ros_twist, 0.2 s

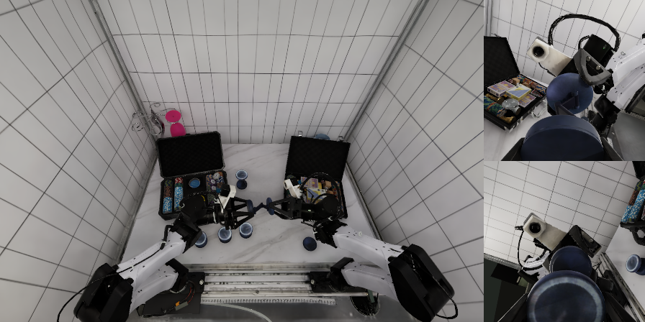R 191 -42 268, 10 99 10, 34 6 -94, 61. L 186 38 260, 17 -99 0, -93 -16 34, 57. Camera -122 66 892, 64 -1 -77, -1 -100 0

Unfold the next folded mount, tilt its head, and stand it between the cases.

right_twist: {linear: {x: 0.000, y: 0.000, z: 0.000}, angular: {x: 0.00, y: -0.03, z: -0.01}}
right_gripper: {position: 0.020}
left_twist: {linear: {x: 0.001, y: 0.001, z: 0.004}, angular: {x: 0.00, y: 0.00, z: 0.00}}
left_gripper: {position: 0.017}
